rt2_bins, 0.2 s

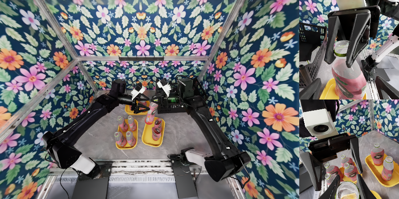R 287 -110 381, 31 91 -28, 85 -40 -35, 27. L 273 -72 358, -15 -95 -26, -97 9 22, 85. Camera -56 -50 803, 63 -7 -78, -11 -99 0

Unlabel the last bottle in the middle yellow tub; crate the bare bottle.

0 128 128 128 128 128 128 255 123 119 122 130 131 123 17
